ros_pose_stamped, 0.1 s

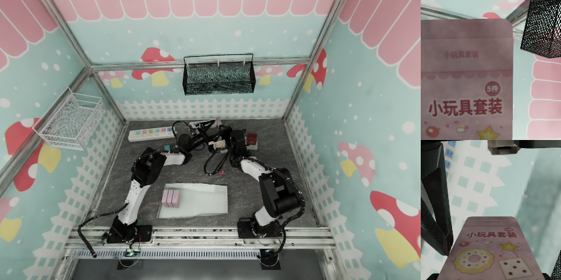R 446 -162 200, 92 31 -25, 15 32 93, 65. L 467 -125 200, 44 -86 27, 11 35 93, 92. Camera -152 -93 922, 60 0 -80, -3 -100 -2
right_pose: {position: {x: 0.4458, y: -0.1623, z: 0.1999}, orientation: {x: 0.373, y: 0.697, z: 0.445, w: 0.419}}
right_gripper: {position: 0.0649}
left_pose: {position: {x: 0.4665, y: -0.1249, z: 0.2001}, orientation: {x: 0.564, y: 0.218, z: 0.084, w: 0.792}}
left_gripper: {position: 0.0916}

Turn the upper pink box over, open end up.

right_pose: {position: {x: 0.4381, y: -0.1405, z: 0.2008}, orientation: {x: 0.347, y: 0.710, z: 0.473, w: 0.389}}
right_gripper: {position: 0.0605}
left_pose: {position: {x: 0.4711, y: -0.1354, z: 0.1884}, orientation: {x: 0.572, y: 0.220, z: 0.069, w: 0.787}}
left_gripper: {position: 0.0927}
